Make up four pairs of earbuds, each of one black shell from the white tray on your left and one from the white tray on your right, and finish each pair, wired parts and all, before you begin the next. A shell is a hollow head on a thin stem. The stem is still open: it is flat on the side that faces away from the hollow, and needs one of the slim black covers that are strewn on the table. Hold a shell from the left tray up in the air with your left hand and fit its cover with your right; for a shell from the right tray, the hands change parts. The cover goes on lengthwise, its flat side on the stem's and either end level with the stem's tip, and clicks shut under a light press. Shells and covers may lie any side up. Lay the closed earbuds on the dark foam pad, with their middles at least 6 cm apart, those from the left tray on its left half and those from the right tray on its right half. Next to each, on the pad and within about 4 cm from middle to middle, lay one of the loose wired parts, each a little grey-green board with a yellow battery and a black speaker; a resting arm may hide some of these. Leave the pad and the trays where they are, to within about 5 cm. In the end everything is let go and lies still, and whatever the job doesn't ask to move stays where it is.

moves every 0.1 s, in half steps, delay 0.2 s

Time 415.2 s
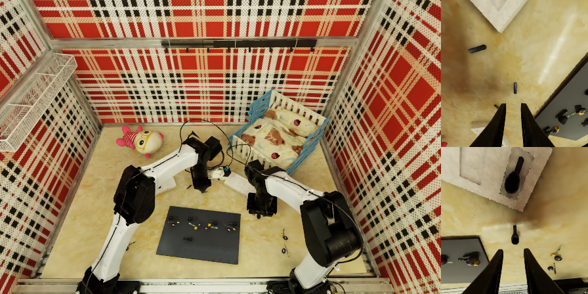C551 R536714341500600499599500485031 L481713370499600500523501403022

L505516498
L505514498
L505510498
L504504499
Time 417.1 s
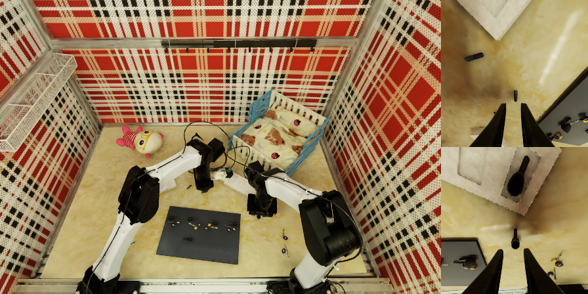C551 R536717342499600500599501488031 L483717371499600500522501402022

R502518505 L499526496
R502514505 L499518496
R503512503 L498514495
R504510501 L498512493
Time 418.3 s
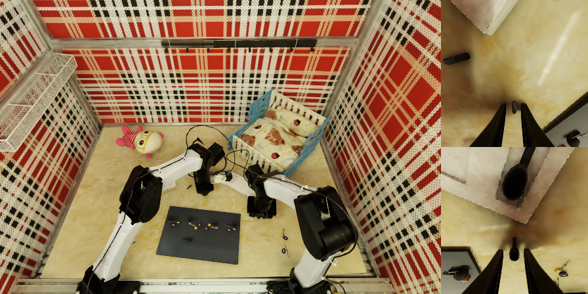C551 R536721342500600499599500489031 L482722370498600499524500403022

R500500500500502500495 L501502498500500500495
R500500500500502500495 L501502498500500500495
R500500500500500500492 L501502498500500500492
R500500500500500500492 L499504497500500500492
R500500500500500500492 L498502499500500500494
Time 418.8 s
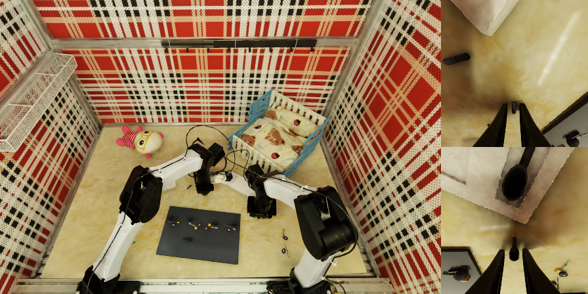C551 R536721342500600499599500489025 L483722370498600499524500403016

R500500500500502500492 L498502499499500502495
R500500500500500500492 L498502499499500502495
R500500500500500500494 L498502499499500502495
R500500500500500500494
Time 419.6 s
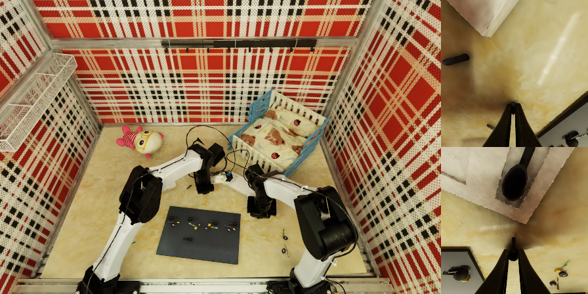C551 R536721342500600499599500489013 L483722370498600499524500403005

hold
hold
R500490500 L501492503
R500480500 L501482503
R498454499503498499500 L500456500501502496500
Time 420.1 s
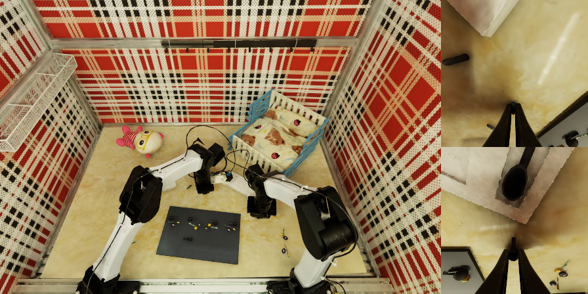C551 R536721342500600499599500489014 L483722370498600499524500403005

R496428501 L501430498502502494500
R480410503520482499500 L497404484508504473500
R468406506534468500500 L497380473514508454500
R446412496556442503500 L496352446521514416500
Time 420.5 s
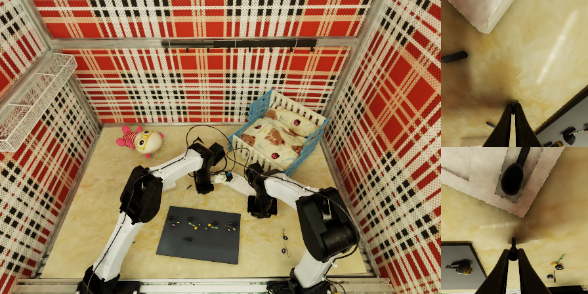C551 R536717342500600499599500489014 L482721369497600498524498403005

R432418493573422505500 L506328447534516382500
R419422494586406516500 L516318444537518354500
R405414511597398526500 L529312442542522336500
R391402525600396547500 L539308440541526332500
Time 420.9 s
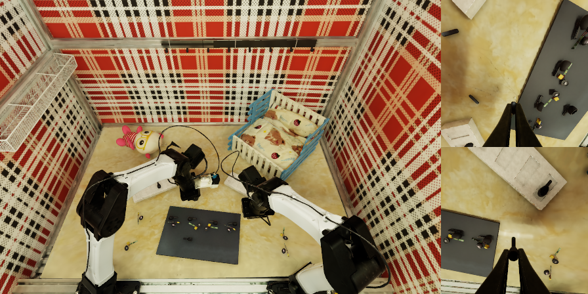C551 R528705338492597523598504519014 L474707355527596499522492403005

R377392524599390561500 L536302430541530332500
R364382519593386578500 L534306436539530350500
R358370511587382591500 L523312440537528367500
R360362501576384602500 L515336452535526398500
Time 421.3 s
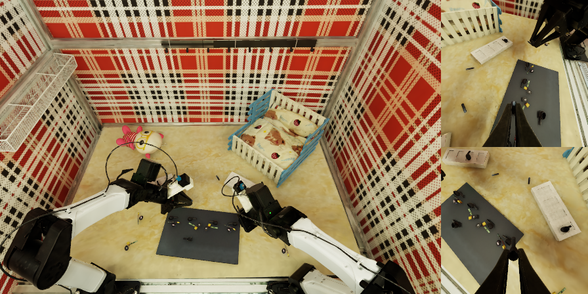C551 R516697337455577546576506564014 L474692343583555508517488402005

R361352486568384607500 L503358456531522420500
R384356475559398597500 L496378463530518441500
R410360468551414588500 L494402470527514459500
R443376469542438566500 L495424479527510473500
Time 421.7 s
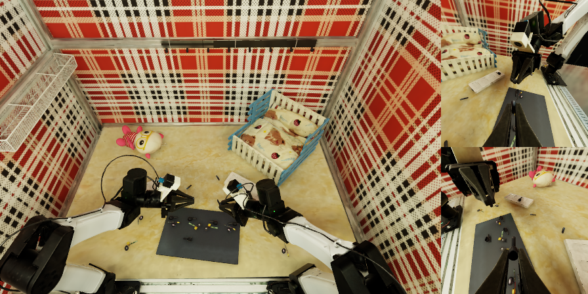C551 R498690339412538527535515593014 L477680339598517506508488401005

R470396472536458547500 L495444485523508483500
R484412479531474532500 L493460489519506490500
R492432487524484521500 L493470489515504493500
R494452494519490513500 L493474491515502495500
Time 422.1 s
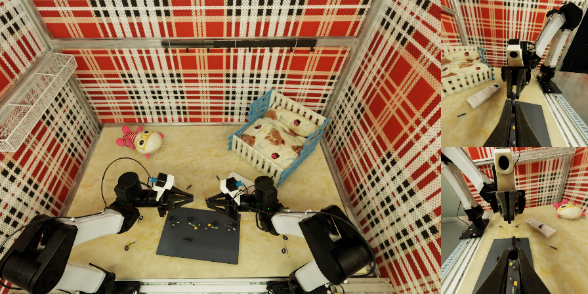C551 R489680337400509504505510599014 L477672338600505503503493400005

R494464498514494509500 L494476492513502494500
R496468501512496508500 L496480492510502495500
R495474502511498506500 L498486495507500498500
R497484501507500505500 L499492497
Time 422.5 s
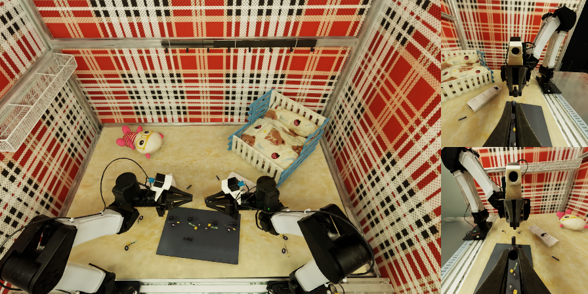C551 R489675335400503499500505600014 L477670337600502502502496400005

R497494501
L499506502
L501510504
R501504503 L501508504
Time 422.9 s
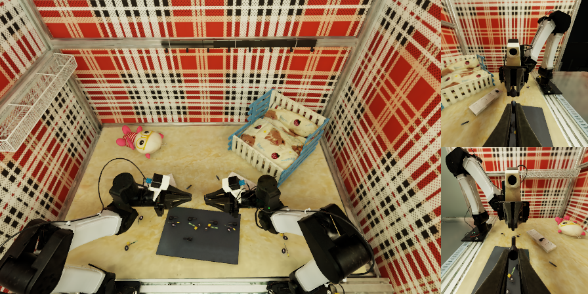C551 R488672336400500499499500600014 L476667336600501501501500400005

R501504503 L499506502
R500504500 L499504502
hold
hold
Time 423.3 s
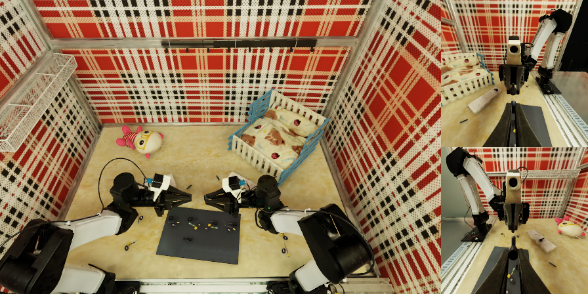C551 R488672336400500499499500600014 L476668336600502501501498400005

R502504501
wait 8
L506500502
L510500501
L523500502498500499500
L533500501
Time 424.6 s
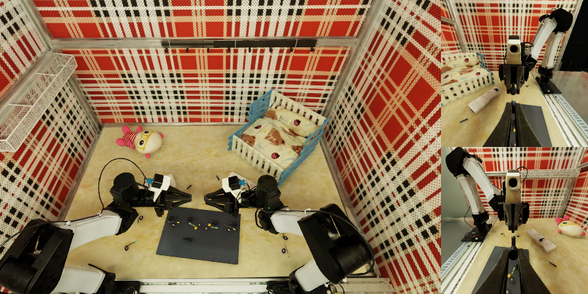C551 R488673336400500499499501600014 L476669336600502502502498400004

L539500503496502499500
L538494507
L528486510
L520480509
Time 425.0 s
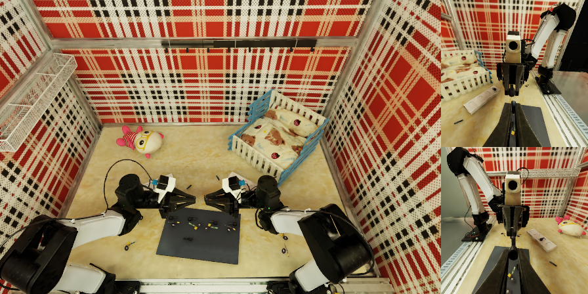C551 R489673335400500499499501600014 L480671335600503501501496400004

L514480509
L510482508
L511482506
L511482506
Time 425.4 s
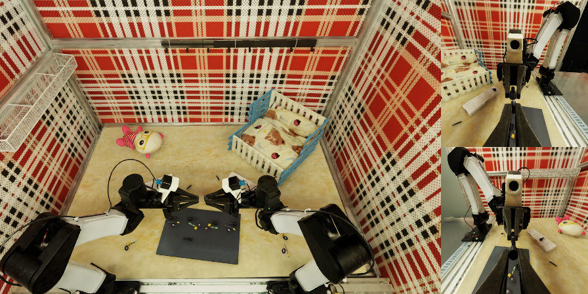C551 R489673336400500499499501600014 L482671336600503502502495400004

L511482506
L509486505
L504492501
hold
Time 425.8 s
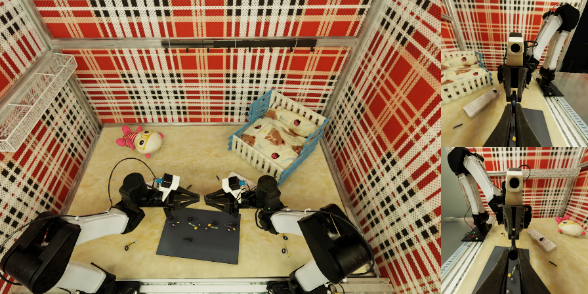C551 R489673336400500499499501600014 L483669337600502502502497400004

hold
hold
L504500499
L507502498
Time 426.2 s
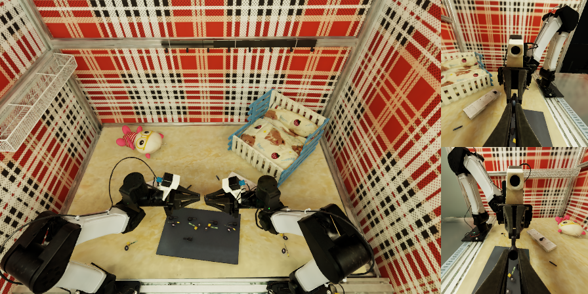C551 R489673336400500499499501600014 L483669337600502501501497400004

L513502498
L517502500
L519502500
L521500501
L517500500
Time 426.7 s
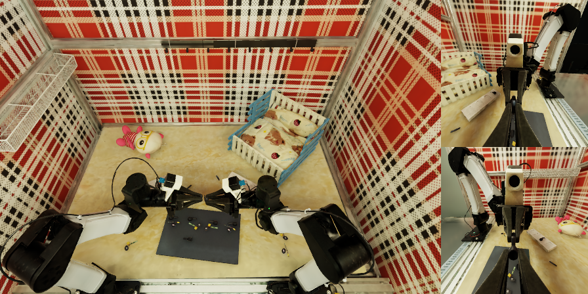C551 R489673336400500499499501600014 L485669336600502501502496400004

L515498501
L510498497
L510498497
R496498499 L508498494
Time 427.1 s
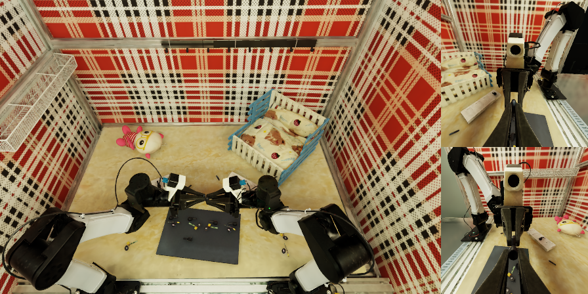C551 R489673336400500500500501600014 L487669337600502502503496400004

R496498499 L508498494
R496498499 L508498494
R496498499 L508498494
R496498499 L508498494
R496498499 L508498494
R496498499 L504498495500504500518
R497498497 L502498494500504500518
L499500496500502500511
